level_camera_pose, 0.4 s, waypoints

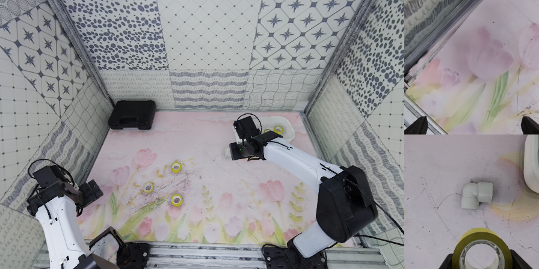R 134 671 454, -13 86 49, 98 2 22, 45. L -446 673 251, -28 91 31, 75 0 66, 93. Camera 805, -2 77 63, 100 3 0
R533668364487586549598502522045 L389668313472591531575500566093

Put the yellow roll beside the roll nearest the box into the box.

R569669390498596526600500509028 L389668313473591531575500566093
